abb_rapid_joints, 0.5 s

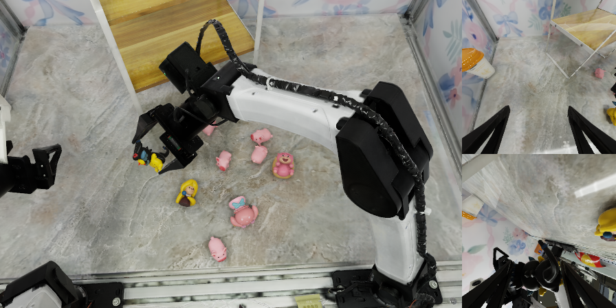R joints 47 119 96 -35 -42 96, 255 139 125, -25 73 -63, -67 -60 -44, 72. L joints 28 41 34 -33 29 22, 252 345 173, 81 -12 -57, -14 -99 0, 92. Camera -41 -4 701, 45 -2 -89, -5 -100 0
T_ROB_R: MoveAbsJ [47.1,119.5,95.5,-34.9,-42.3,96.3], vmax, fine, tool0;
T_ROB_R: g_MoveTo 71.7;
T_ROB_L: MoveAbsJ [28.1,40.5,33.9,-32.7,28.9,21.9], vmax, fine, tool0;
T_ROB_L: g_MoveTo 91.6;

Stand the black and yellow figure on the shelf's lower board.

T_ROB_R: MoveAbsJ [37.6,110.7,86.7,-31.5,-65.0,84.5], vmax, fine, tool0;
T_ROB_R: g_MoveTo 68.1;
